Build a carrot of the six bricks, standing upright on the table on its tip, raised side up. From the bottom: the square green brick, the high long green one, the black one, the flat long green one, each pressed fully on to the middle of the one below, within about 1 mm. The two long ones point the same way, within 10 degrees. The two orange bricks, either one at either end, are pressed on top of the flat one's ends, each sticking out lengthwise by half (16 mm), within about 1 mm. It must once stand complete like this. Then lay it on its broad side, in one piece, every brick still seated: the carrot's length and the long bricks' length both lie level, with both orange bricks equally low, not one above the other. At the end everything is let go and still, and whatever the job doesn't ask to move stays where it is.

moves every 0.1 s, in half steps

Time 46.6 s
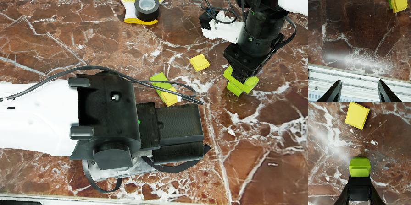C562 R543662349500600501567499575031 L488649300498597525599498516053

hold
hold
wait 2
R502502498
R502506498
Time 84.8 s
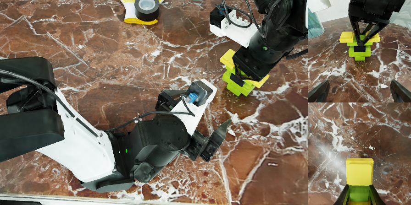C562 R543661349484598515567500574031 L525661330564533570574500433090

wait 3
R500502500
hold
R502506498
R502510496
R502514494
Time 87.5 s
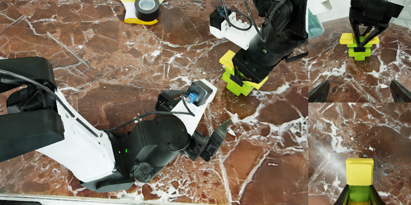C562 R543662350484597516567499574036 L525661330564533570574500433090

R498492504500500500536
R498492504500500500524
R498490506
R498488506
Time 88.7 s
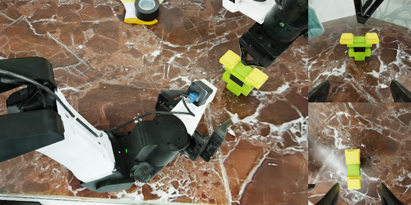C562 R548646351484597519571498570066 L525661330564533570574500433090

R590492467498528500500
R562500469498520500500
R559504473498520500500 L513506515
R563506477500522500500 L528512533
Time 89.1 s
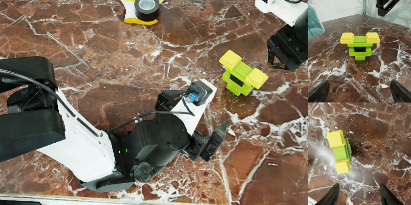C562 R560646348487597519580499560066 L525662331563533570574500433090

R573508474500526500500 L540512542
R567512478502524500500 L557508549
R547518483504518500500 L565508551502504496500
R531522488504512500500 L565510549
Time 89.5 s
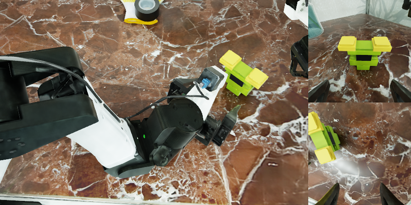C562 R570649344490598518587500549066 L532665340561532572576499435090

R518514495506508500500 L556514543
R510502501508504500500 L548512533500506500500
R504496504508502500500 L542512528500506502500
R502496502506502500500 L533510518500506502500
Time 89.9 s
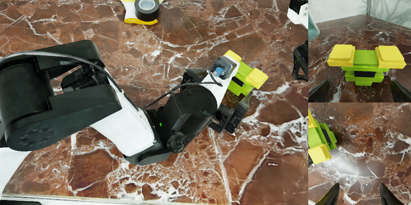C562 R571650344490598519588500548066 L538667347561532572577499436090

R502496500 L529510514500506502495
R502496500 L527508513500506502495
R502498498 L527508513500506502500
L525506513500506502500
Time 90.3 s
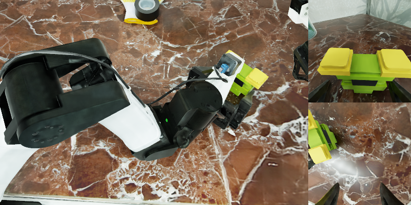C562 R572649344490597521588499547066 L540669349562532572576499435086

L525506511500506502500
L525506511
L523506511
L518506507
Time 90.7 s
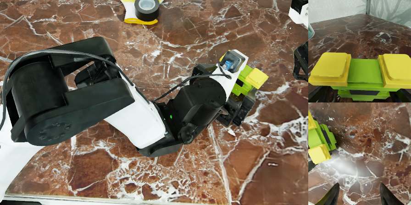C562 R572649344491597521588498547066 L542670351562532572576499435086

L514504503
L514502499
L514500499
L514500499
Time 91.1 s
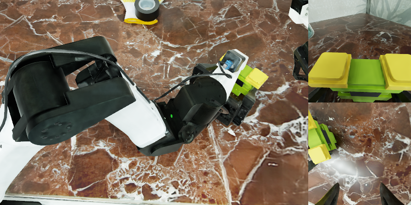C562 R572650344491597521588498547066 L543670351562532572576499435086

L514500499
L510500499
L506502498
hold
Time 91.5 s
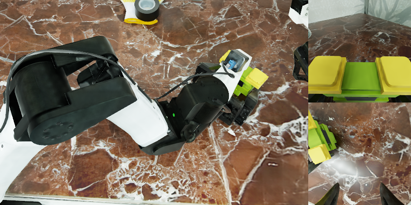C562 R572650344491597521588498547066 L544670351563532571575499434086

hold
hold
hold
hold
L500498500500500500464
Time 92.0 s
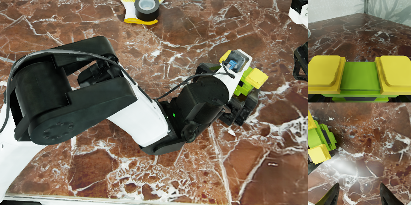C562 R572650344491597521588498547066 L544670351563533570575500433086

L500498500500500500464
L500498500500500500482
L500498500500500500488
L500498500500500500488
L500498500500500500488
L500476500492500506490
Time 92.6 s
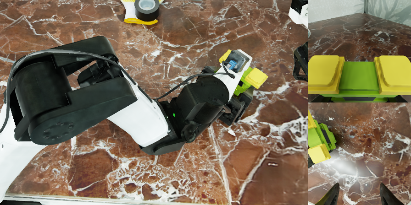C562 R572650344491597521588498547066 L544670351563533570575500433063

L500452500487500513490
L486450493473500523490
L473450485465498526490
L461464480461496528490
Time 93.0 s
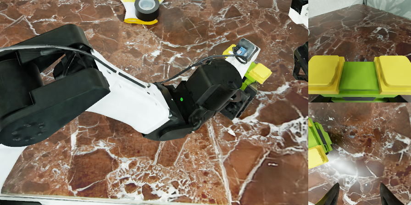C562 R572650344491597521588498547066 L543664350559547565574501432063

L451486475458496532490
L442506469454496537490
L438510465452496539490
L436502463454496537490
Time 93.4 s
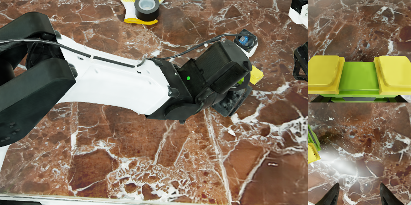C562 R572650344491597521588498547066 L537666347548570554574502432063

L438494463454496535490
L436488463456496534490
L436488461456496534490
L436488461456496536490
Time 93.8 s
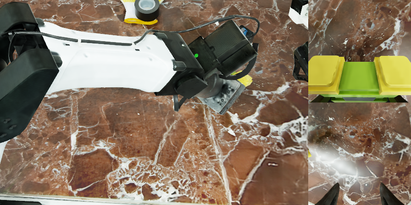C562 R572650344491597521588498547066 L531665343534586538573501432063

L438494459454496539490
L440502461454496541490
L438520459452496545490
L423534452449496549490
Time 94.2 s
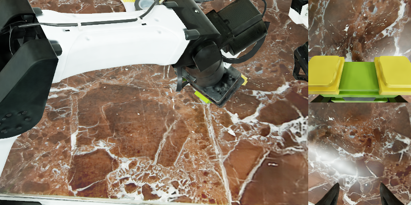C562 R572650344491597521588498547066 L527662340520596521573499432063

L413534445449496549490
L411530445450496547490
L413526445450496547490
L423522448452498547490
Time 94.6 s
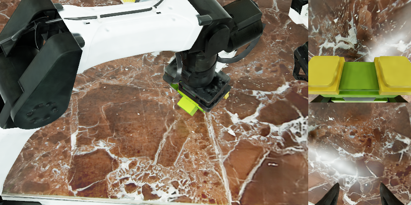C562 R572650344491597521588498547066 L518667336501600500575499434063

L427520452454500545490
L437512455464500536490
L442506461468500532490
L450500465470500530490
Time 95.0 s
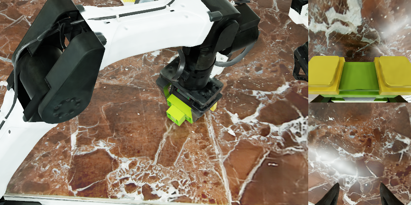C562 R572650344491597521588498547066 L513670332488598485575499434063

L463504474475500523490
L465510476481500519490
L465512476487498517490
L471512480491498513490
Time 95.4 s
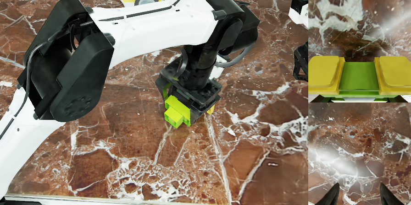C562 R572650344491597521588498547066 L512671332484597480575499434063

L473516481491498513490
L477520485491498513490
L479518487493498510490
L479516487493498510490
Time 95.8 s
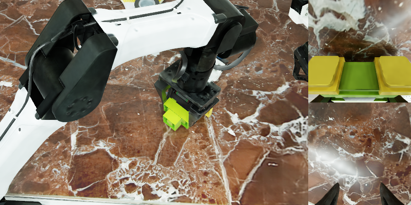C562 R572650344491597521588498547066 L511673331483596479575499434063

L481508487493498510490
L479506485493498510490
L477506485493498510490
L477504485493498510490
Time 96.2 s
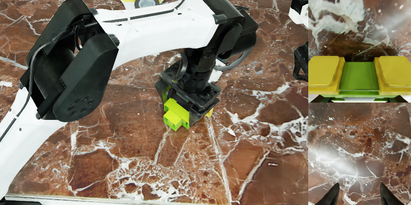C562 R572650344491597521588498547066 L511674331482596479575499434063

L479504485493498510490
L479502487494498508490
L485502491494500506490
L490500495
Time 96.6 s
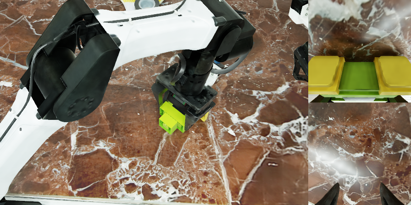C562 R572650344491597521588498547066 L509674330479595476575500434062

hold
hold
hold
hold
L502500500502500500531
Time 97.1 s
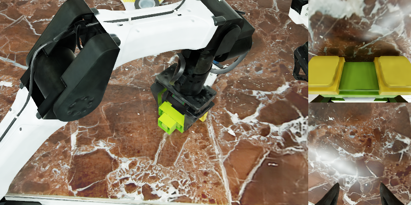C562 R572650344491597521588498547066 L509674329479595476575500434067

L502500500502500500531
L502500502502500500520
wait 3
L502474502506500496500
L502446502509500489500
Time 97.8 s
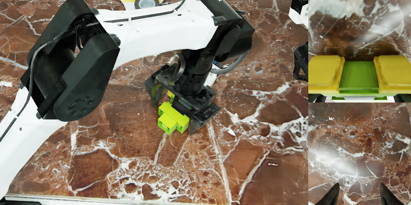C562 R572650344491597521588498547066 L508674329478595476575500434092

L498408498517500479500
L498368496526500469500
L502364496532498462500
L506384498532498460500
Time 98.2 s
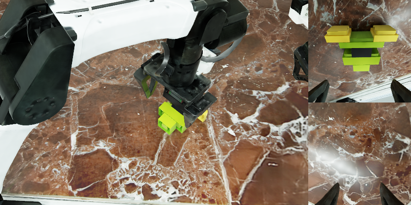C562 R572650344491597521588498547066 L505659327489598484575497434092

L508436500523498473500
L512474503515498485500
L517492511510498491500
L515494509508498494500
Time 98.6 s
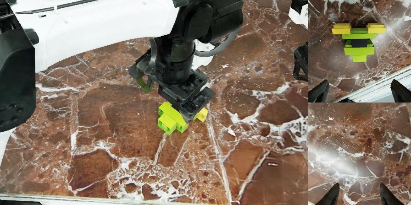C562 R572650344491597521588498547066 L505654327495599489575496434092

L512492507508498494500
L512492507508498494500
L510492505506500494500
L506492504504500496500
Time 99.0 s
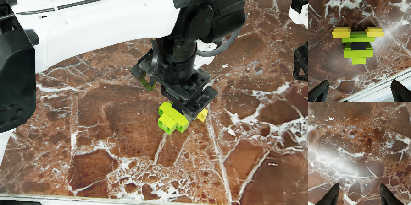C562 R572650344491597521588498547066 L507654327497600491575496434092

L502492502
L500492502
L500492500
L498492500
L500492500
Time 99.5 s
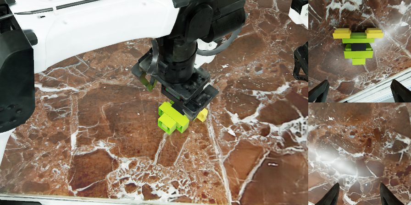C562 R572650344491597521588498547066 L507653328498600491575496434092

L500496500
hold
hold
hold
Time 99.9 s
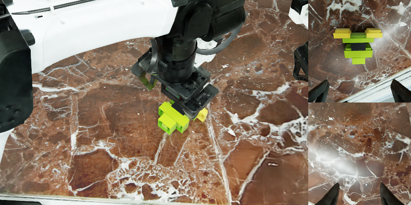C562 R572650344491597521588498547066 L507653328498600492575496434092

hold
hold
hold
hold
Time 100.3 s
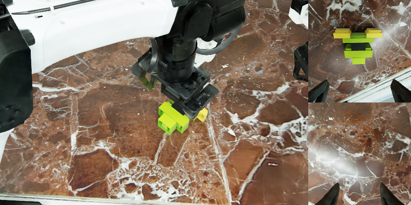C562 R572650344491597521588498547066 L507653328498600492575496434092

hold
hold
hold
hold
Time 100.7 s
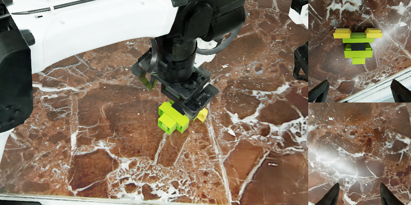C562 R572650344491597521588498547066 L507653328498600492575496434092

done
